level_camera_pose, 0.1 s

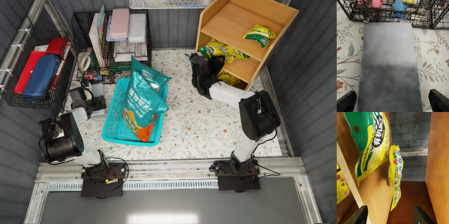R 229 714 633, 63 19 75, 21 -98 7, 56. L -405 885 532, -10 72 69, 99 -1 16, 89. Camera 936, -2 89 46, 100 2 0
R557678408563519575521402507056 L399721383490572569599499516089

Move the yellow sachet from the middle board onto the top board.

R557677408562518576522403505056 L399721383490571569599499516090
